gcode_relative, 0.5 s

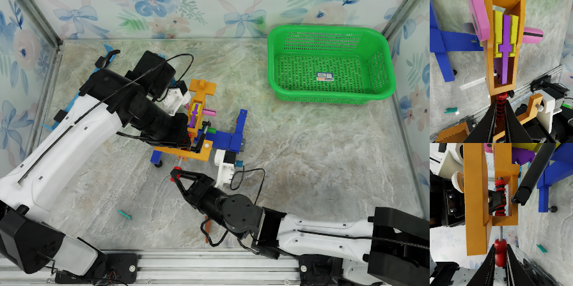R 191 89 205, 60 79 -11, -1 -12 -99, 17. L 267 78 214, -2 -44 -90, -24 -87 43, 14. Camera -2 0 844, 39 1 -92, 0 -100 -1

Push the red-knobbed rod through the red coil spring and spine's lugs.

T1 G91 G1 X1.3 Y-0.7 Z0.7 A0.1 B-0.1 C-0.1 S30.7
T2 G91 G1 X-2.2 Y-0.1 Z0.0 A0.0 B0.0 C0.0 S0.0
